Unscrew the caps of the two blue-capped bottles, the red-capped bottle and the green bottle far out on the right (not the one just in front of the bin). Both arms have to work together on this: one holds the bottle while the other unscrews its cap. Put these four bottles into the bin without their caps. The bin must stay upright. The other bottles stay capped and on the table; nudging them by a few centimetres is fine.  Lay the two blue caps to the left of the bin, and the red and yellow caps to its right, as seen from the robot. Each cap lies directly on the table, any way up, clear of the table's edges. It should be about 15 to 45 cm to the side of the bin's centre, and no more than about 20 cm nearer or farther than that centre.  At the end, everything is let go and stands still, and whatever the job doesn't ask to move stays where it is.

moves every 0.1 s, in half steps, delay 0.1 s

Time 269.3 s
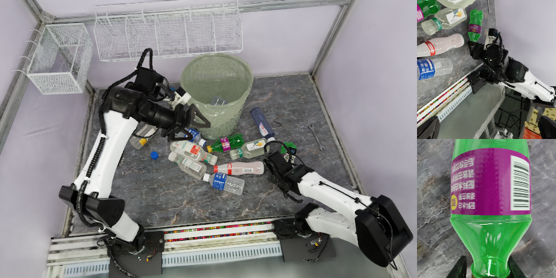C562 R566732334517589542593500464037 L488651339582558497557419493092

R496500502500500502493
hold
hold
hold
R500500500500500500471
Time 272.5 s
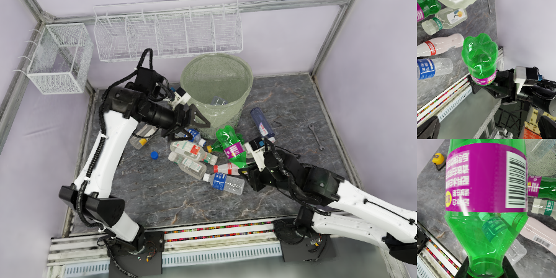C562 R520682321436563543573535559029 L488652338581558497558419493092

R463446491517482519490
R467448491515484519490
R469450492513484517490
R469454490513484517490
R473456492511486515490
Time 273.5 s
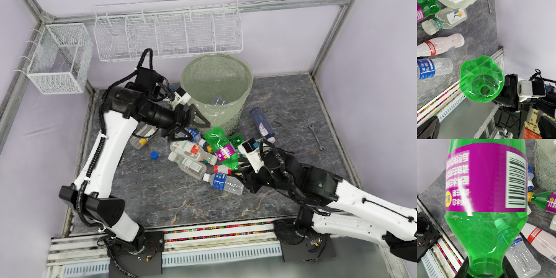C562 R515678318427556538563535570029 L488652338581558497558419493092

R488470499505496510490
R492474499505498508490
R496484500504500504490
R498494500
hold
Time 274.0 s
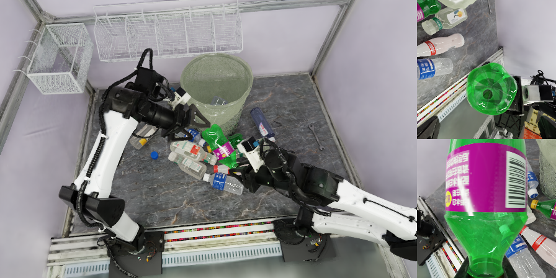C562 R513675318423552538560535572029 L488652338581558497558419493092

hold
R502502502
R502502502
hold
hold
hold
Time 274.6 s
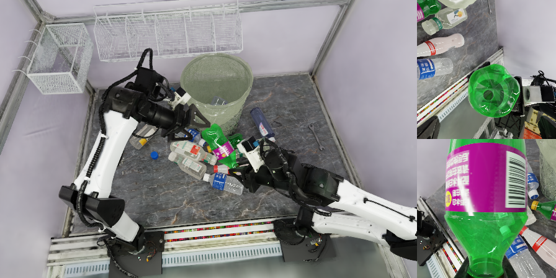C562 R513674318423551539560535572029 L488652338581558497558419493092

hold
L528512496
L555524492504500502500
L555520492506500502500
L552508500512496499500
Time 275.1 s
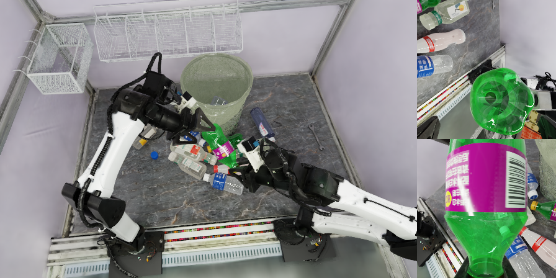C562 R513674318424551539560535572029 L493657337580560492560420496092

L548500508516492495500
L539500509514492495500
L535496509514494495500
L521484512515496493500
L509480511513496493500
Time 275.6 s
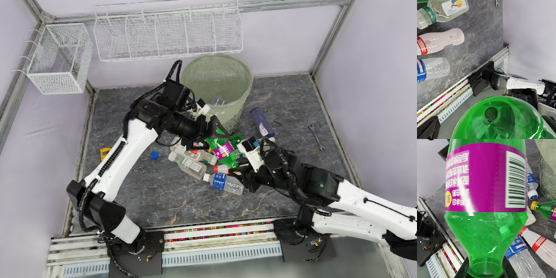C562 R513674318424551539560535572029 L502662336579561494561421495092

L504478506513498493460
L502478504510498495460
L500480502510498495460
R502496502 L498480500508498497460
R500496502 L498480500508498497460
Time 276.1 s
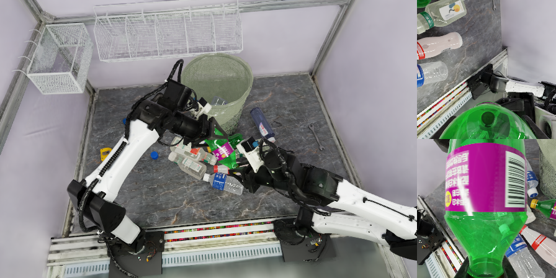C562 R513675318424553538560535572029 L503662337579561495560420494057

L498482500508500497460
L500484502506500496460
R502502500498500502534 L500488502506500496490
R504502500498500500534 L502490500
R502504498498500500529 L502492502
